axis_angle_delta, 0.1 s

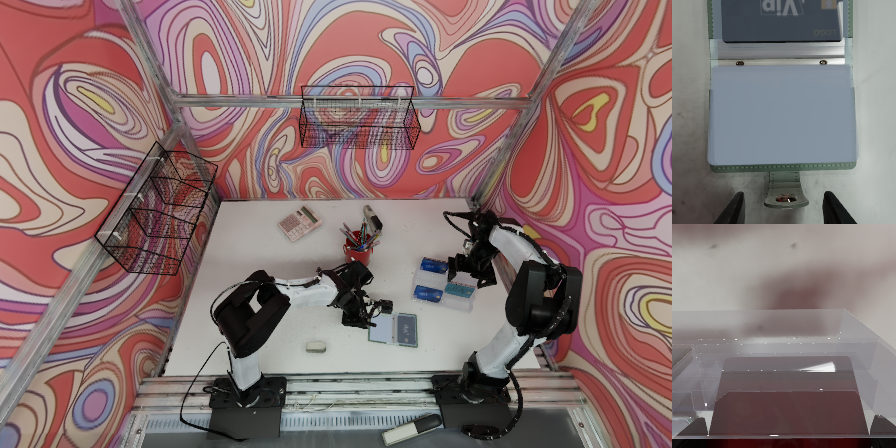R 283 -345 96, -12 4 -99, -27 -96 0, 89. L 188 -27 38, -10 -47 -88, -99 16 2, 41. Camera -124 74 888, 63 -1 -77, -2 -100 1

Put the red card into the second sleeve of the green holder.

right position: 0.0 0.0 0.0; gripper: 8.4
left position: 0.2 -0.5 -1.8; rotation: 0.92 -0.06 0.39 2.7; gripper: 4.0
